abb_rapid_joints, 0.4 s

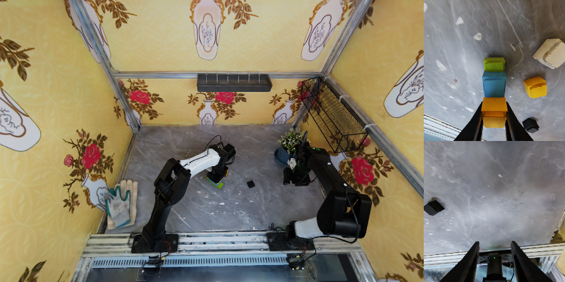R joints -9 83 63 -72 -1 0, 230 -340 117, -1 0 -100, -15 -99 0, 53. L joints -45 121 96 -64 1 -95, 289 18 56, 0 -2 -100, 77 -64 1, 31. Camera -133 58 885, 64 -1 -77, -2 -100 0
T_ROB_R: MoveAbsJ [-8.9,82.8,63.5,-71.9,-0.7,-0.2], vmax, fine, tool0;
T_ROB_R: g_MoveTo 52.9;
T_ROB_L: MoveAbsJ [-44.9,121.4,95.7,-63.6,0.7,-94.7], vmax, fine, tool0;
T_ROB_L: g_MoveTo 30.8;

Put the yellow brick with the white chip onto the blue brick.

T_ROB_R: g_MoveTo 54.2;
T_ROB_L: MoveAbsJ [-44.8,122.9,96.3,-63.1,0.9,-94.6], vmax, fine, tool0;
T_ROB_L: g_MoveTo 0.0;
